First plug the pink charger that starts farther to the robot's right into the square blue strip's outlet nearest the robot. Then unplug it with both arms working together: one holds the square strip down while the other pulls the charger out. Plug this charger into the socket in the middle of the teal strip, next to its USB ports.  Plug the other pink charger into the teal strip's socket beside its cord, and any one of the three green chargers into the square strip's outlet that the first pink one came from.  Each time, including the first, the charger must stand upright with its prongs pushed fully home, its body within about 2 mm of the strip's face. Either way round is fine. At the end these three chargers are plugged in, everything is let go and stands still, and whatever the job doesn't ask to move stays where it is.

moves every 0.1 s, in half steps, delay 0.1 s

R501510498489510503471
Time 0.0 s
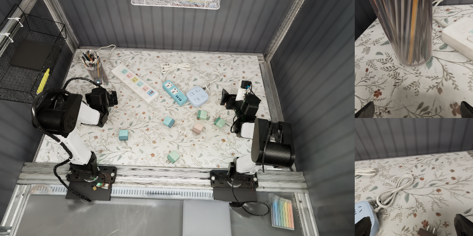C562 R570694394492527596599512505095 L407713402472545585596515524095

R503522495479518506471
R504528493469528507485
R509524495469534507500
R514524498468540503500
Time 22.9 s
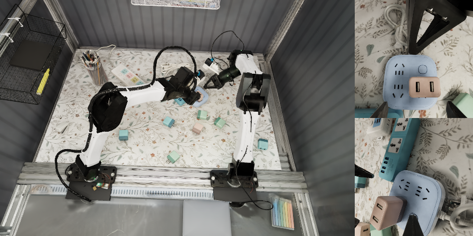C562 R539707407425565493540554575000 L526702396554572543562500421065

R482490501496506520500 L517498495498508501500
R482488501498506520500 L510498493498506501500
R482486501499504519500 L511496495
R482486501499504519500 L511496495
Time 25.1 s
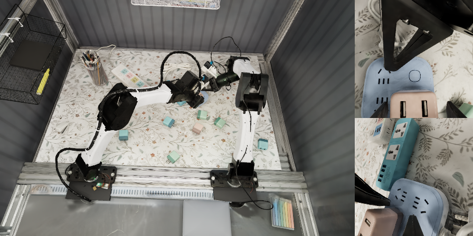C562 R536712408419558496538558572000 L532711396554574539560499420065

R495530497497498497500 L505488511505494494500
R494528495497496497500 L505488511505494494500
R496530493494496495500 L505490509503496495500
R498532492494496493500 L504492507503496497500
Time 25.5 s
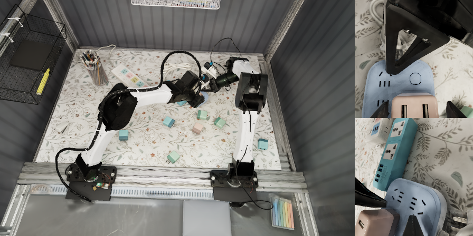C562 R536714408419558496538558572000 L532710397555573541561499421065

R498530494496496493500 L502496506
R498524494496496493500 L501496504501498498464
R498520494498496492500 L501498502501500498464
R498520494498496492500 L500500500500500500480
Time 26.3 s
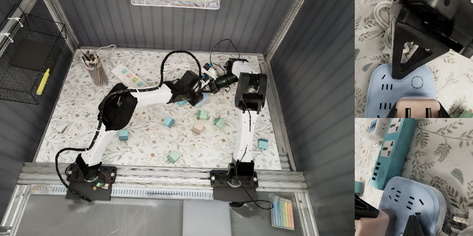C562 R535715408419559495538558572000 L532709398555572543562499421039

R499516496498498494500
R499516496498498494500
R499516496498498494500
R499516498498498494500
R499516498
R501516498
R501514498
R501516498
R501516498
R501514498
R501514498
R501514498
R505524494496498495500
R510534493496498493500 L500498500
R510536491496498493500 L502488501501500498490
R510536491496498493500 L505476503
R512546490495498489500 L509456508507500494490
R515552487494498487500 L512440511508500491490
R515554487494498487500 L514438511507500489490
R515558487493498485500 L517424514509500489490
R516560485492498486500 L519414515511500486490
R516562485491498484500 L520410517512500486490
R514556485492498486500 L520410517512500486490
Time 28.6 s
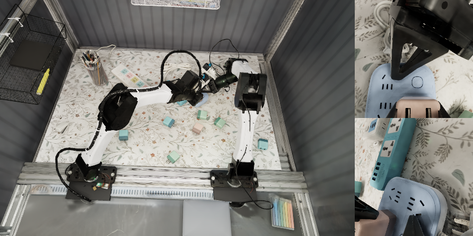C562 R535715408419559495538558572000 L532709398555572542562499422039

R513548488495498489500 L520412517512500486490
R511544488495498491500 L520412517512500484490
R510538491495498491500 L520412517512500484490
R510532491496498493500 L520412519514500483490
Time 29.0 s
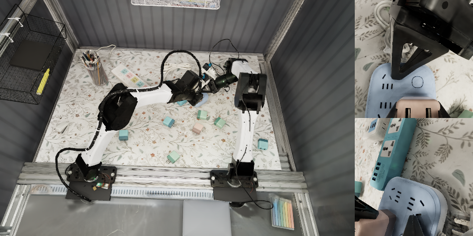C562 R535715408419559495538558572000 L532709398554572542562499422039

R508528493496498495500 L520412519514500483490
R508526493 L520414519514500483490
R508528493 L522418516514502483490
R508530493498498494500 L519424515514502483490
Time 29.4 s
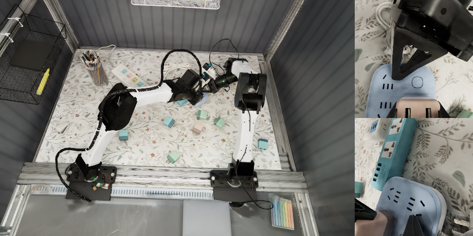C562 R535714408419558495538558572000 L532708398554573542562500422039

R510530491496498495500 L519430515512502484490
R510532491496498493500 L519436513512502484490
R510534491496498493500 L519444513510502484490
R508526491496500495500 L504490505
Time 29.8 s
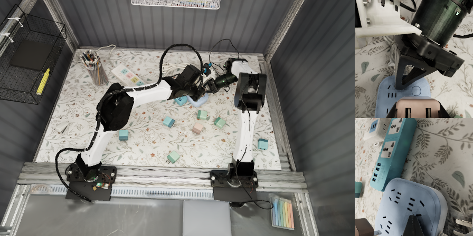C562 R535715408419558495537558572000 L537687402564558550562499421039

R510526491496500495500 L482590489487500519490
R510526491496500495500 L474662483473498535490
R508526491496500495500 L471668481471498536490
R510526491496500495500 L475646485474498533490
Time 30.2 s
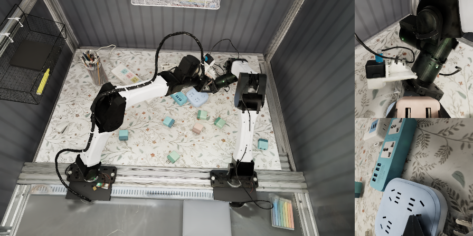C562 R535715408419558495537558572000 L538689402565557550561499421039

R510526491496500495500 L477600486482498524490
R508528491496500495500 L485546492489498514490
R508526491496500495500 L493508496
R508526491496500495500 L498494501
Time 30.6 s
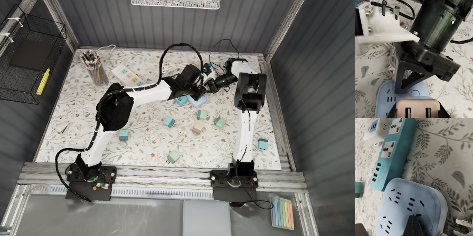C562 R535715408419558495537558572000 L535699399560566545562499421039

R510526491496500495500 L501492502
R508526491496500495500 L501490504
R508526491496500495500 L503490503
R510526491496500495500 L503488503
R510526491496500495500 L503490503
R510528491496500495500 L503490503
R510526491496500495500 L503488503
R508526491496500495500 L503490503
R508526491496500495500 L502490501
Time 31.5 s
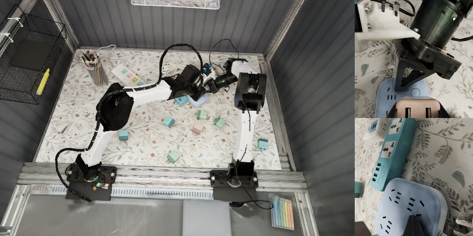C562 R535715408419558495537558572000 L535699400559566546562499421039

R510526491496500495500 L502494501
R510526491496500495500 L500496500
R510526491496500495500 L500496500
R510526491496500495500
R508526491496500495500
R505516494499500498500 L472492511501500502490
R502504499501500502500 L444486521499500504490
R502504499 L448486514
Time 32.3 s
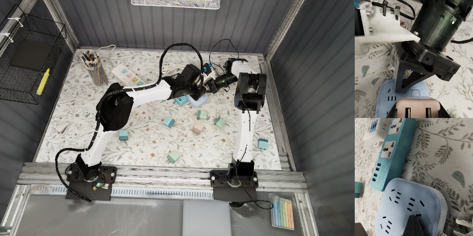C562 R535715408419558495537558572000 L534698400559566546562499422039

R502498499 L427488520497500505490
R502490499 L422492517495502506490
R502482499 L415500515493504506490
R502474499 L409506517494504508490
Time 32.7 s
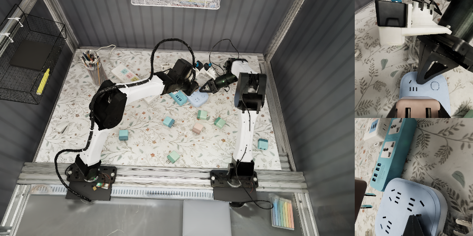C562 R535715408419559495538558572000 L521697407556568547565499424039

R502464499 L407512515493504506490
R502460499 L423512508493506506490
R509444502 L434522503493506506490
R518428505502504508500 L442528501493508504490
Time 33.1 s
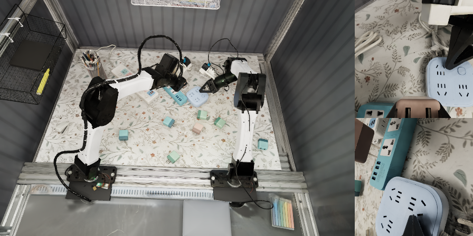C562 R535715407421561492539558572000 L509698412553571547567499426039

R541414511505510509500 L460526491495508504490
R560408513505516511500 L476514490496508501490
R556418512505516511500 L494498487499508498490
R561416515507518510500 L500494485501508498490
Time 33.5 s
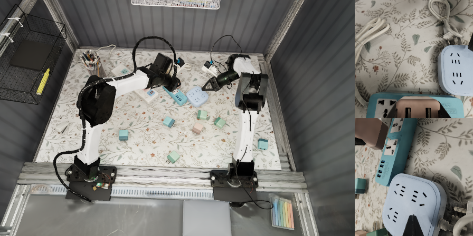C562 R541711408421561494541559569000 L504702412552573545566498425039

R552416514509516510500 L500494487501508498490
R550416514511514509500 L500494487501506498490
R546416513511514509500 L502492491
R543418512511514509540 L501494496
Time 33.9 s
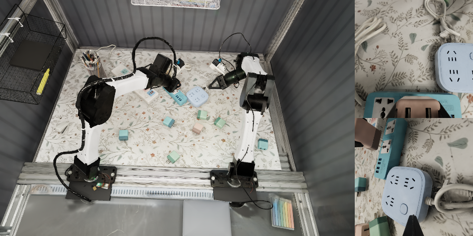C562 R548708409421561498545560566000 L504702411553573543565498424039

R536424510511512509540 L502496499
R530426510511510509540
R526426511513510509527
R526428511513510509519
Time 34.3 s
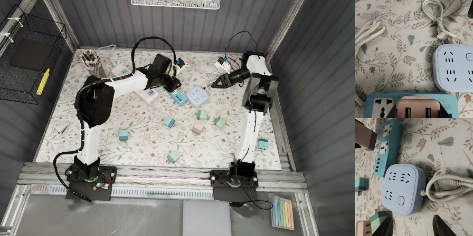C562 R552706410421562501548560565060 L505701411554572543564498423039

R526432509511512509507
R528430510511512509500
R522430510513510509500
R517430509513508509500
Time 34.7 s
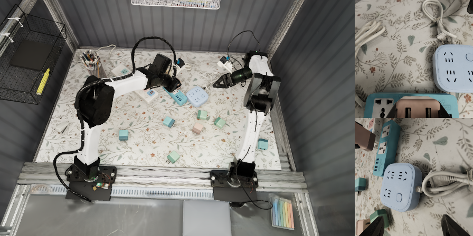C562 R554705410421562503549560563066 L505701411554572543564498423039

R511432507511508509500
R509432508511506509500
R509434508511506509500
R509434508513506509500
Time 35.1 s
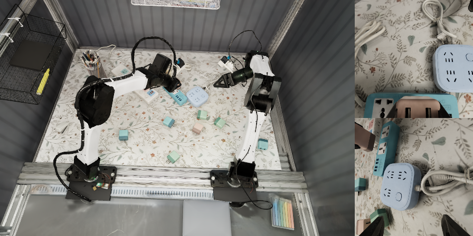C562 R555704411421562503549560563066 L505701411554572543564498423039

R508442506511506509500
R503450503511506507500
R497462503509502508500
R494480502504500505500
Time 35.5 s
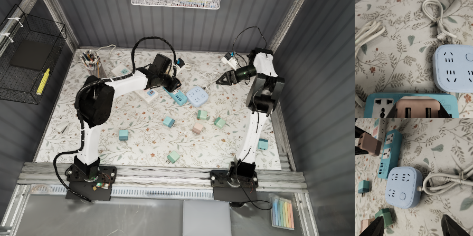C562 R556696411420559509550558565066 L505701411554572543564498423039

R494498500
R496508501
R499510502
R501510502
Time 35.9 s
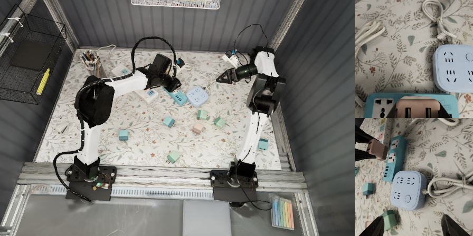C562 R556695411419558509549558565066 L505701411554572543564498423039

R501512502
R500514500
R500514500
R500514500
R500512500
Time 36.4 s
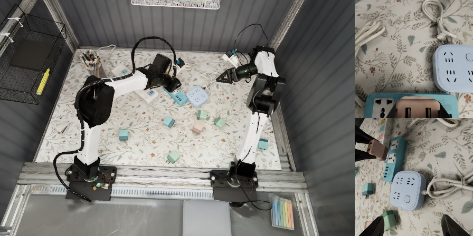C562 R556696412419558509549558565066 L505701411554572543564498423039

R500508500
R502504499
hold
hold
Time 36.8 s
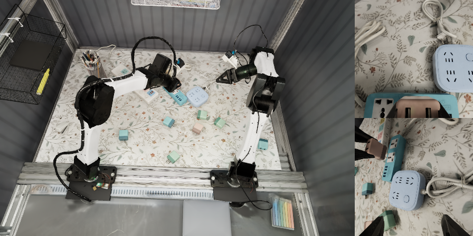C562 R556697412419558508549559565066 L504701410554572543564498423039

hold
L496508501
L495512504
L493516506
L493516511
L495512512
L498512509
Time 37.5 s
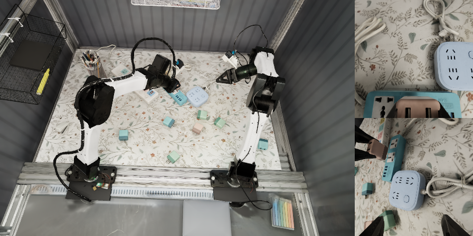C562 R556697412419558508549559565066 L503702411554572544565498424039

L502510506
L503512503
L503512503
L503512503
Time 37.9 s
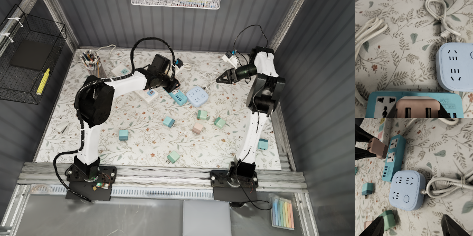C562 R556697412419558508549559565066 L503702411554572544565498424039

L501512502
L501512502
L500506500
hold
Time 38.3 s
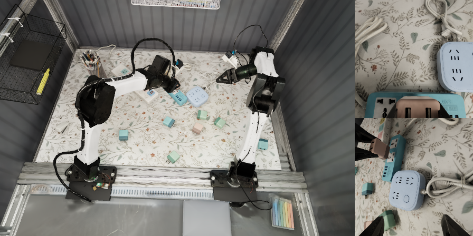C562 R556697412419558508549559565066 L503704412554572544565498424039

hold
hold
hold
hold
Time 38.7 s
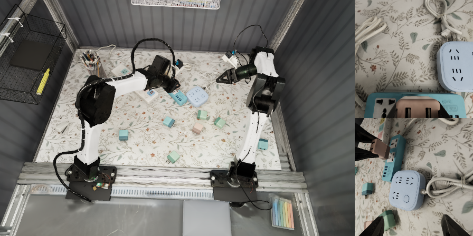C562 R556697411419558508549559565066 L504704411554572543564498423039

hold
L500500500
L500504500
L500506500
L500508500
L502510499
L502510501
L501512502
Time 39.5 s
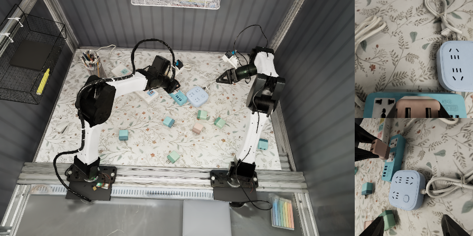C562 R556697411419558508549559565066 L503705411554572544564498423039

L502514499
L500516500
L500512500
L502508499
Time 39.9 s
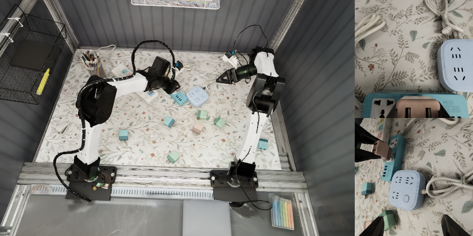C562 R556697411419558508549559565066 L503706411554572544564498423039

L500506500
L502506499
L500506500
L500506500
L500504500
hold
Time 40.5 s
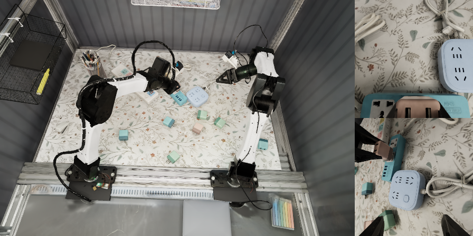C562 R556697411419558508549559565066 L504707412554572544564498423039

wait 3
L500510500
L500520500
L496530495497500503490
L493534492493500504490
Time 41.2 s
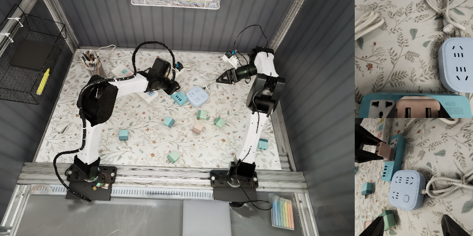C562 R556697411419558508549559565066 L504708412555572544564498423039

L488540487492500507490
L487546483488500510490
L487546483488500510490
L487544483488500510490
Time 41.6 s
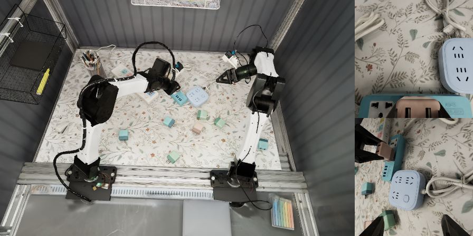C562 R556697411419558508549559565066 L504708412555571544564498423039

L487544483488498510490
L487544483488500510490
L479564477483498513490
L474582468478498517490
L465598460473498523490
L459616454468498526490
L461604453470498526490
L459604454468496524490
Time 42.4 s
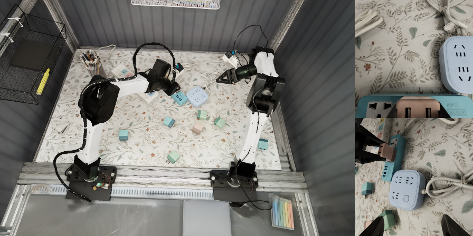C562 R556697411419558508549559565066 L504710412555572543564498423039

L471570467478498517490
L484536482488498510490
L491514490495498504490
L498492501502498499490
L498492501
L498494499
L498494499
L498494499
L498494499
L498494499
L498494499
L498494499
L498494499
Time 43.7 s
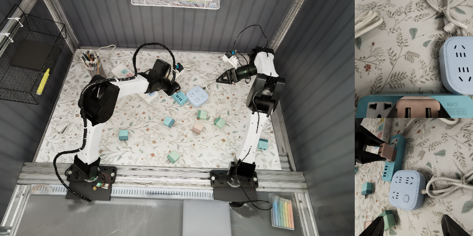C562 R556697411419558508549559565066 L504710412555571544564498423039

L498494499
L499494496
L499494496
L499494498
L498494499
L498496499
L498496499498500501522
L498494499498500501522
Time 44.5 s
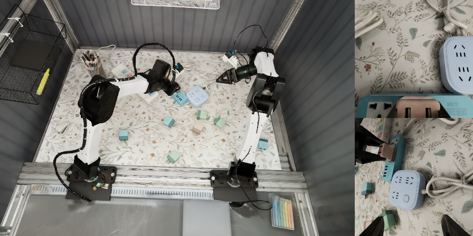C562 R556697411419558508549559565066 L503711411553573543564498423052

L502492501499500498516
L512476511506502492500
L515472514510502491500
L515472514510502491500
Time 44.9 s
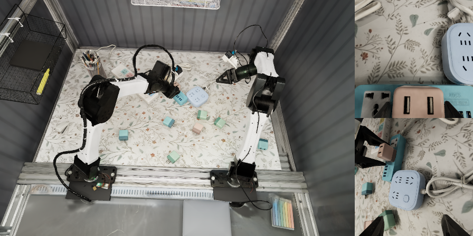C562 R556697411419558508549559565066 L502713410551575541565497424060

L509456510510502491500
L501442502508502493500
L494416493507502494500
L487398485
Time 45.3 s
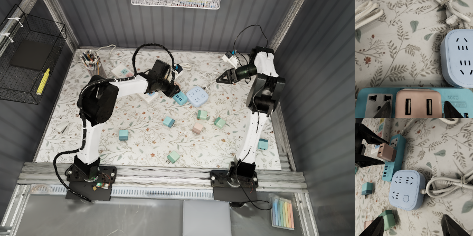C562 R556697411419558508549559565066 L502705410553572544565498424060

L497388463487496500500
L511386445475492506500
L527408429467488510500
L531440409462486513500
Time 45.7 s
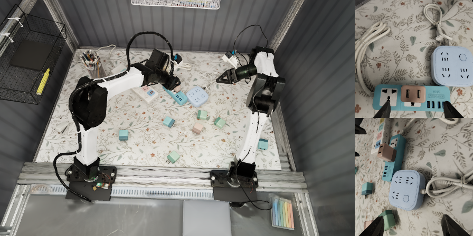C562 R556697411419558508549559565066 L506686406553574541567493426060

L526472398460484518500
L505498425466484519500
L503506434470482519506
L508518431471480523507
